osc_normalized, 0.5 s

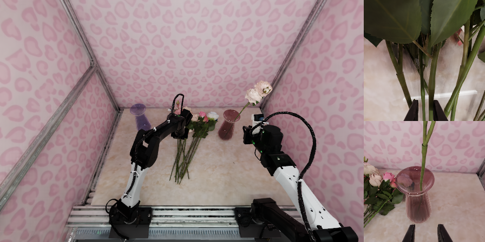R 346 -278 269, 92 7 -38, 8 -100 -1, 25. L 435 67 54, 23 -1 -97, -14 -99 -2, 18. Camera -117 43 885, 64 1 -77, 0 -100 -2

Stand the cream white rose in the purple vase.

[0.000, 0.000, 0.000, 0.000, 0.000, 0.000, 0.44, 0.001, 0.003, -0.075, 0.000, 0.004, 0.001, 0.63]
